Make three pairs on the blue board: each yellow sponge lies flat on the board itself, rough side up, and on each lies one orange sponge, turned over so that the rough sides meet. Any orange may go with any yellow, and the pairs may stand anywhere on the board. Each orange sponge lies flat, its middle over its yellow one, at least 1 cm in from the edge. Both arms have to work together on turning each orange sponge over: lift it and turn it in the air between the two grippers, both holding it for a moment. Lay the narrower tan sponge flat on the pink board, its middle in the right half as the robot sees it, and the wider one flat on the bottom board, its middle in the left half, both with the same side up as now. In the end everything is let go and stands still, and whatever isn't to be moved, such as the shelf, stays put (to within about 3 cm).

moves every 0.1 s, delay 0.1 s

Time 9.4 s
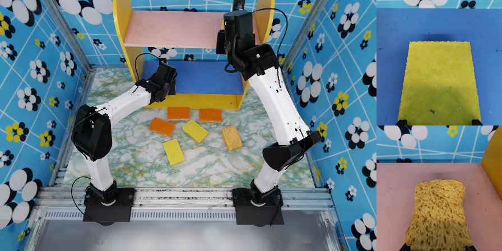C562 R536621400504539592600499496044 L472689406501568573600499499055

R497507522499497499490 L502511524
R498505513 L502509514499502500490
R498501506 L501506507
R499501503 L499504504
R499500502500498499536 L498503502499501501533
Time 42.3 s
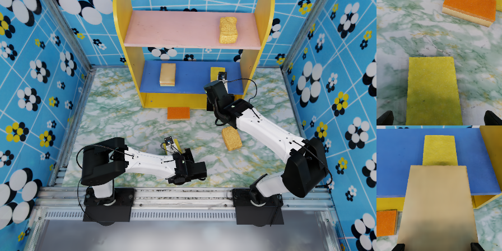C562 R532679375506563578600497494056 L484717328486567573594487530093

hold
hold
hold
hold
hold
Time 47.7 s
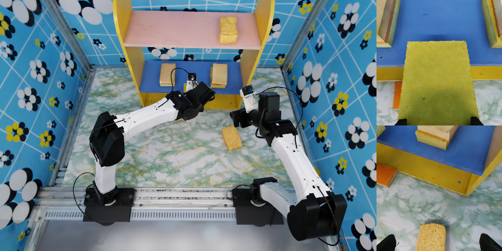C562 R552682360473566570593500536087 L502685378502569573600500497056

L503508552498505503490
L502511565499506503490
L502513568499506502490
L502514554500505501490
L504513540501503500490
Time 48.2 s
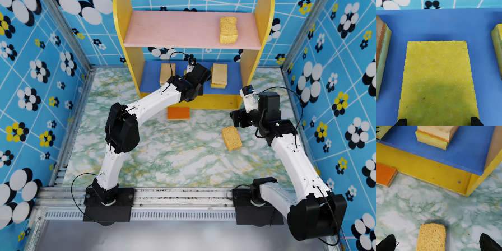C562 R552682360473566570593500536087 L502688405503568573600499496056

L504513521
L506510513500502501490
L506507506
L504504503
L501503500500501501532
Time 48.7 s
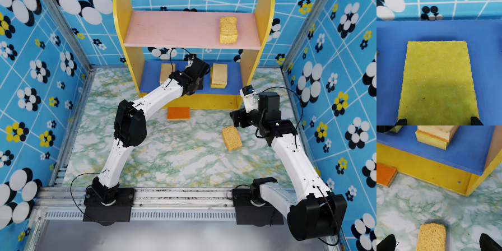C562 R552682360473566570593500536087 L503691411504568573600499495056

L501503500500501501532
L500504499499501502522
L499506498498501502500
L498497495498501502500
L498488493497501502500
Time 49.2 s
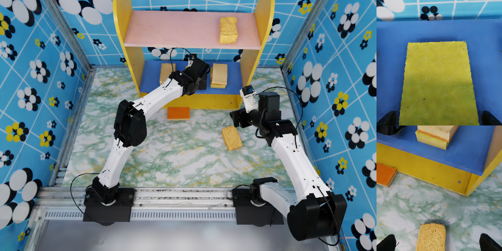C562 R552682360473566570593500536087 L503691411504568573600500495087

L501473481498501496500
R500500500 L504461470500501490500
R493503501500497498500 L496457452497498477500
R487505501499493497500 L490444439497494465500
R471512504496483493500 L483439432497490451506
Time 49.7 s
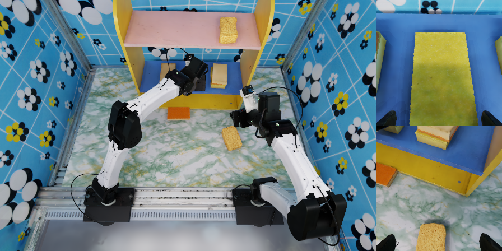C562 R552682360473566570593500537087 L500685399510572568599489497087

R456518507494475490500 L478441432496486443506
R437522511494463487500 L474455433493486440500
R425519514496456486500 L474465436490486439500
R418519515499451486500 L469470442490487440500
R416521514501449487500 L465469444490488440500
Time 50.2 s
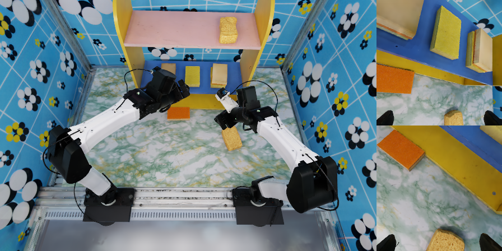C562 R529694364460579546568492573087 L485671371541561567571432518092

R417523514503450490500 L461466443494490441500
R418525514504451492500 L458465442497492442500
R419527515505455495500 L459472448502494451500
R419529516505459496500 L461481454505496460500
R429531517504468498500 L473492468505498473500
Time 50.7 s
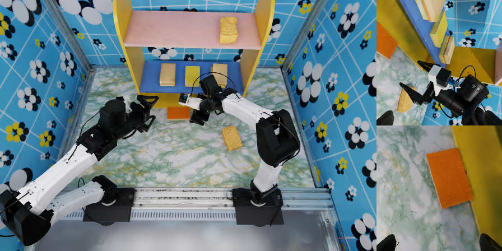C562 R497706372450584522516484598087 L465664349559529575514405527092

R439531519502476500500 L481501478504499483500
R460526515500486500500 L492500488503501490500
R474520512498492501500 L498505494500501495500
R485511503497496501500 L501502496500501497500
R490506499497497501500 L501500497501501497500
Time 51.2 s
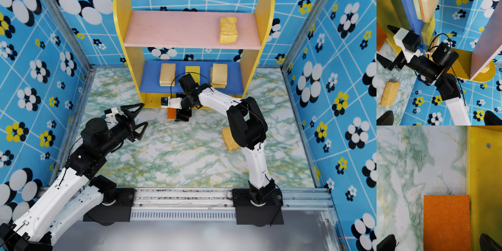C562 R481715379448584515498481598087 L459663344561519577501403524092

R492504496497497501500 L501500497
R492504496498497501500 L501500497
R492504497498497501500 L501500497
R492504496498497501500 L501500497
R494504498 L501500498
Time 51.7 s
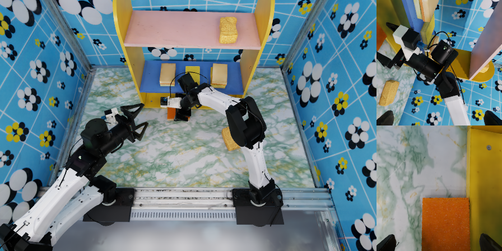C562 R481716379447584514497482598087 L459664344561518577499403523092

R496503499 L501499498
R498502499
hold
hold
hold
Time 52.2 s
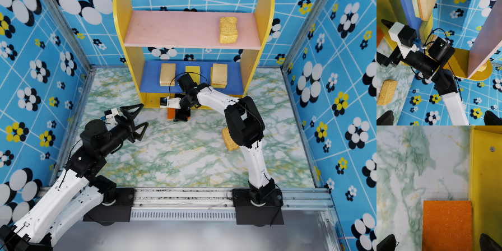C562 R480717379447584512496483598087 L459663344561517577498403522092

hold
R495503498498501499500
R490507495497501498500
R485510494497501498500
R484511494497502498500
R492515498498502498500
R499518503498503498500
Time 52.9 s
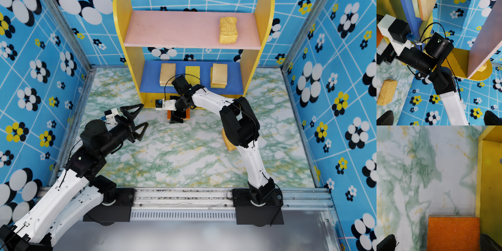C562 R474719377446584509493485599087 L459663344561517577498403522092

R505516509498503497500
R506512512498503497500
R505506519500503499500
R507502522501503499500
R507505519501503500500
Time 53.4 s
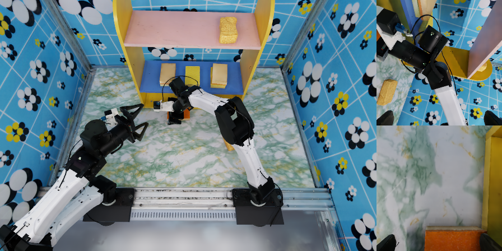C562 R472723380447584509493486599087 L459663344561517577498403522092

R507509513
R506513506
R505513504
R504508503
R504505501
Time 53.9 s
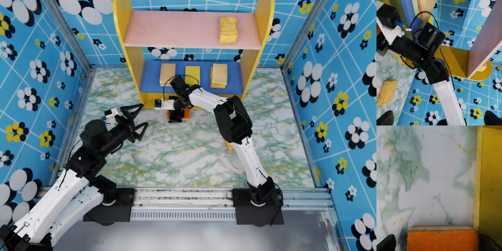C562 R473726382447585509494486599087 L459663344561517577498403522092

R505505494
R506506486499502499500
R508506479495502498500
R511506474490502496500
R510507477487502495500
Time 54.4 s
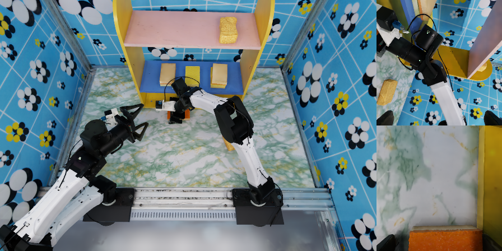C562 R473727381446584509495486599087 L459663344561517577498403522092

R509508480485501495500
R506505488489501497500
R502504496494502499500
R503504497496502499460
R504504497496502499460
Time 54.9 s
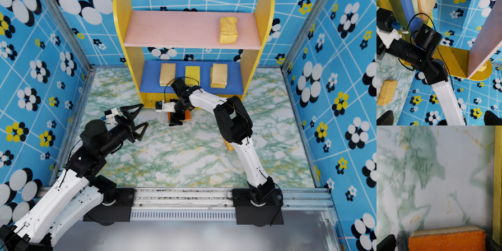C562 R474727378448585502494494600068 L459663344561517577498403522092

R504504498496502499475
R504504498497502499484
R504504497497502498484
R504504496496502498484
R503496498497502499490
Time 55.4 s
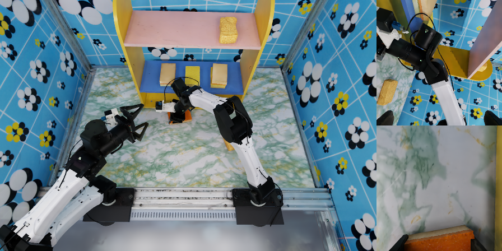C562 R474728377448585501494495600060 L459663344561517577498403523092

R501487500499502500490
R497472499500507505490
R494459498500513509490
R497444498495526516490
R497429500492538522490
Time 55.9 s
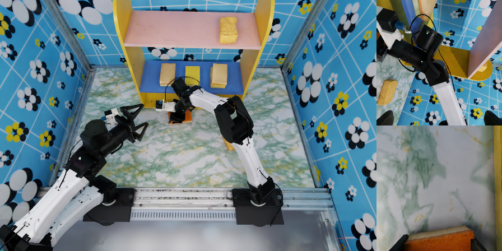C562 R474724376446584503505499600060 L459663344561517577498403523092

R500425502487545527490
R503428504484547530490
R506437504480546533490
R509443503477545534490
R510444504475543536490
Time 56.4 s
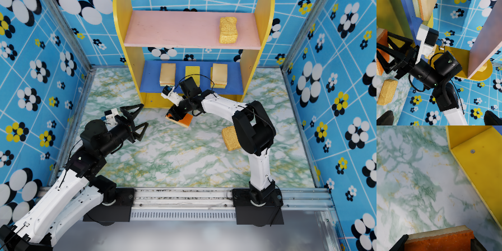C562 R477705372431569520551528581060 L459663344561517577498403523092

R512442507474542538490
R513439509474539541490
R514438508473537543490
R516438507473534544490 L500499501
R517437505472531546490 L499498502501499500500
